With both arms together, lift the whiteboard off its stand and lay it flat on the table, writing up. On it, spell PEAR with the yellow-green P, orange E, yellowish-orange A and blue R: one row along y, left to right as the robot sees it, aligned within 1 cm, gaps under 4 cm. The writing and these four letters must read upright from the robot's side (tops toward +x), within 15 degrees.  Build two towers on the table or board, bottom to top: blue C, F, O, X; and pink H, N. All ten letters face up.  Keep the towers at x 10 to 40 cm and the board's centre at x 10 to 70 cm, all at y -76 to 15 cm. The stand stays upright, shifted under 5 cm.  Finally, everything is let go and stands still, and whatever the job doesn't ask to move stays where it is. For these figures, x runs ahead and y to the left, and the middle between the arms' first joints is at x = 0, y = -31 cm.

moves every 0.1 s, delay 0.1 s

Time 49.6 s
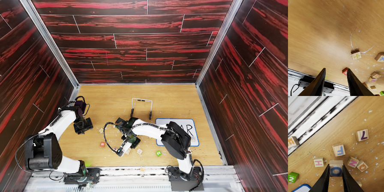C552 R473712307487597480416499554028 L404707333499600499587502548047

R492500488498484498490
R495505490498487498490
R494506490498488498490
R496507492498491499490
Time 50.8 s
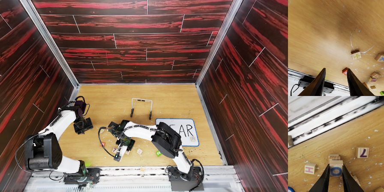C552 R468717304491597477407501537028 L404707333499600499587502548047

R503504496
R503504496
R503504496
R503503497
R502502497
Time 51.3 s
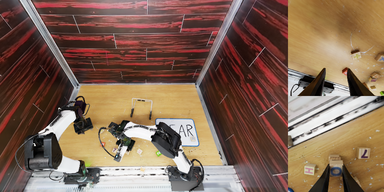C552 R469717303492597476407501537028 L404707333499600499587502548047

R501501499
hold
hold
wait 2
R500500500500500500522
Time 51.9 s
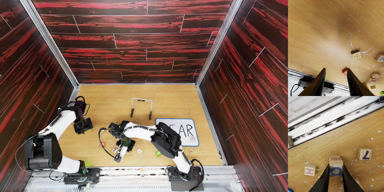C552 R469718303492597476407502537028 L404707333499600499587502548047

R500500500500500500522
R500500500500500500515 L507500499
L515500498
L528501495
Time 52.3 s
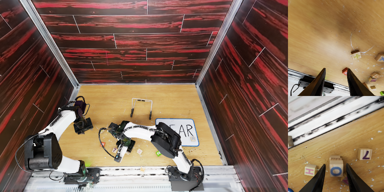C552 R469718303492597476407502537048 L404707333499600499587502549047

L538502492
R500488500 L543504490
R500477500 L544504489500496500500
R500475500 L532502492501495499500
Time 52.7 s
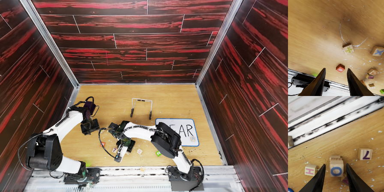C552 R469717303493597476407503537048 L416708331499600498589502545047

R506471493503500501500 L531503492501494499500
R515471485505499500500 L534505491501494500500
R516472485505499500500 L529505492500495500500
R521479482508500499500 L529506492500496500500
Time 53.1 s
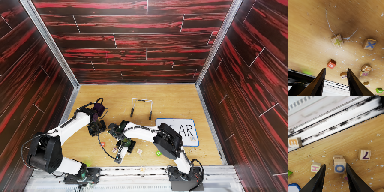C552 R471712298494597476406503533048 L429709329499600499589501545047

R527490482510501498500 L526507493499495500500
R533498478512501497500 L530506493500496501500
R529498478514501500500 L533506493500497500500
R525497481515502502500 L534504495501496500500
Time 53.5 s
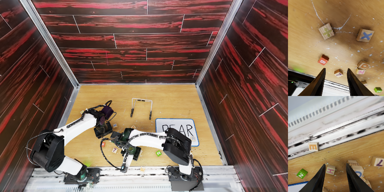C552 R483712288501598481405507530048 L438711326498600497589503546047

R523497482515502502500 L534502498502496500500
R522498483515503502500 L537502498502496499500
R522499482515503502500 L539502498502496499500
R519499487513504503500 L533502497501496500500
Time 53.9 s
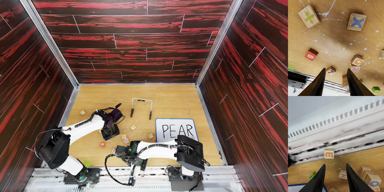C552 R491714279504599490404507527048 L447712324498600498589503546047

R509501497511504504500 L534502497501496500500
R499503505508505505500 L531502497501496500500
R495505508507505505500 L530503496501497500500
R494503507505504505500 L522502497501497500500
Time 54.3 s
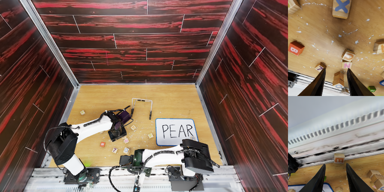C552 R496716275505600496404506528048 L459714323498600498588503547047

R494501507505503504500 L518502497501497500500
R494498507504503504500 L515502498
R495497506504503503500 L515502498
R496497506504502503500 L514502498
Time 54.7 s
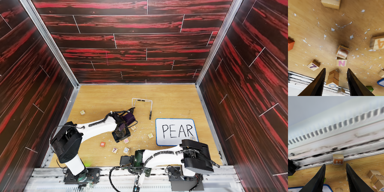C552 R496717275504600497404504529048 L463715322498600498587502549047

R497497506504502503500 L511501499
R497497505503502502500 L507504499
R498497503502501502500 L504506500
R498497502 L503508499
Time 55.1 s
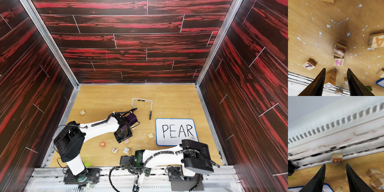C552 R496717276503600499405503531048 L466716322499600499587502549047

R498497501 L502509498
R499498500 L500508497
L499507496
L498506495
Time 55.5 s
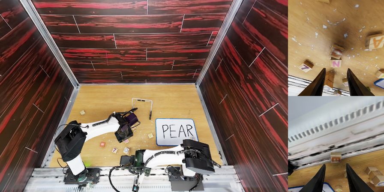C552 R495717277501600500405501531048 L467717323500600500587500550047

L497505494
L497505494
L497505494
L497504495
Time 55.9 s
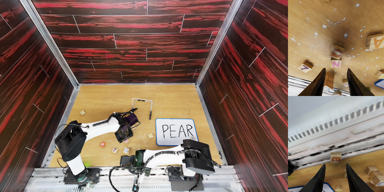C552 R495717277501600500405501531048 L467717322499600499587501550047

L498502497
L499501499
hold
hold
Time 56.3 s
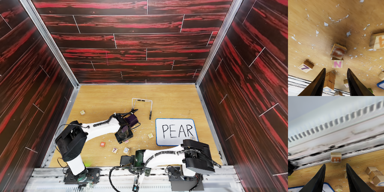C552 R495717277501600500405501531048 L466718321499600499587502550047

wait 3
R500508499 L500507500
R500516499 L500514500500502500500
R500521498 L501518500
R499522498 L502519501
R498519498 L504513503
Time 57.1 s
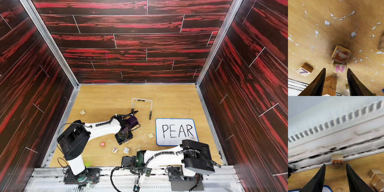C552 R496721277501600500405501531048 L465723321497600497587504549047

R497516499 L505509503502502498500
R497511499500501499495 L504504503501502498495
R498508499500501499495 L503502503501501498495
R500507499500501498494 L502501502501501499495
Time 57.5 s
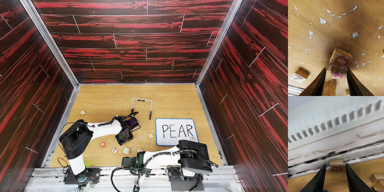C552 R495723277500600501405499531045 L466725321498600498587503549045

R501506499 L501501502
R502506499500501497494
R502506499 L501500501
R502505500500500498495 L501500501500501499494
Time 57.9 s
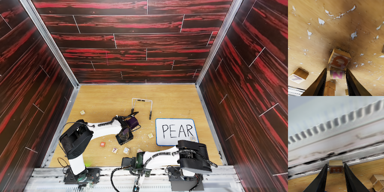C552 R495724276500600500405500531038 L466725321498600499587502549042

R500502500 L500500501500501500494
R500500500500500500478 L500500501500501500494
R500500500500500500480
R500500500500500500486 L500500500500500500479
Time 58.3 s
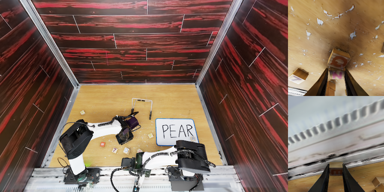C552 R495725276501600500405501531029 L467725321498600499588502548034

R500500500500500500486 L500500500500500500480
R500487501500500500486 L500500500500500500486
R500474501 L500500500500500500486
R509469511500506500490 L500491500500500500486
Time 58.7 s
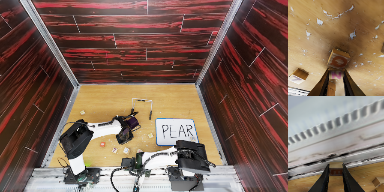C552 R496724276502600500405502531029 L467725321498600499588502548029

R516468522500513502490 L500481500
R519477523500513501490 L500480500
R526487525500516499490 L503473500500503499490
R533495525500516497490 L506468500501506498490
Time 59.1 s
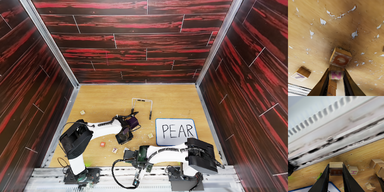C552 R498716282499600501409499542029 L466724321496600497588504548029

R532497522500515497490 L507467499502507497490
R532494525500517499490 L510472496502511497490
R532494526500518500490 L512478492501515498490
R530496523500516500490 L512483493501514498490
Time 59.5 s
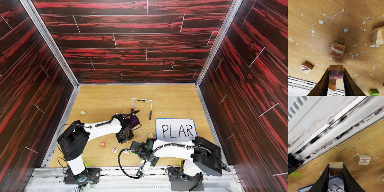C552 R508716292501600500420501560029 L468718320497600498592504539029

R532496523500516500490 L514484493501515498490
R533497523500515500490 L514486493501516498490
R530496520500513500490 L514487494501515498490
R532496520500513500490 L514489494501515498490
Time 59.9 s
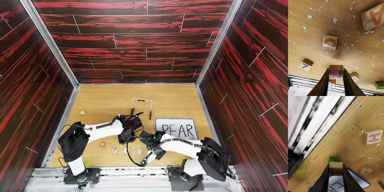C552 R519716301501600500435501576029 L472717317497600499597503524029

R533496520500514500490 L514491493500516499490
R532497517500512499490 L513492494500514499490
R533497517500513499490 L514493493500516499490
R534497517500513500490 L514494492500516499490
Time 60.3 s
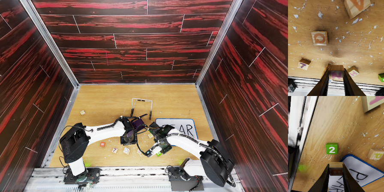C552 R527716307501600500449501586029 L475716315498600499599502511029

R533497515500512500490 L513494493500515499490
R534497516500512500490 L514494493500515499490
R534497515500512500490 L515494493500516499490
R531497513500511500490 L514494493500515499490
